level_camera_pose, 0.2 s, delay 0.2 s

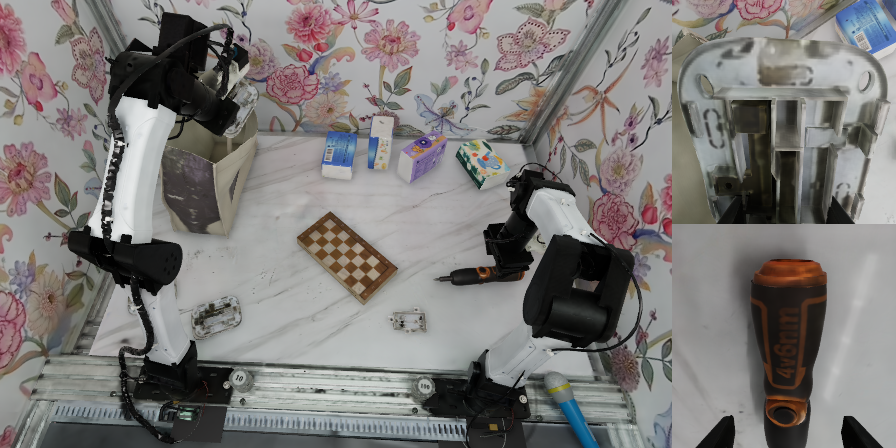R 374 782 413, 1 100 -4, 10 -4 -99, 61. L -219 497 587, 7 77 63, 83 31 -47, 42. Camera 859, 0 83 55, 100 0 0
R594695353501600496510496401061 L445624397507577563583531453042

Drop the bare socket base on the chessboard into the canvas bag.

R593695353501600496511496401062 L420620415498556583600502500000
